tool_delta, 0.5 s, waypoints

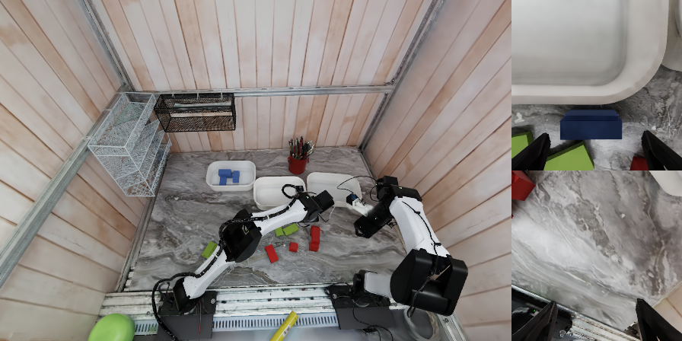R 394 769 340, -4 100 6, 82 0 57, 76. L 168 842 434, 0 90 43, 100 -2 4, 86. Camera 897, -2 78 63, 100 2 0

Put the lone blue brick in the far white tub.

R499500501500500499499 L492497521503498503494
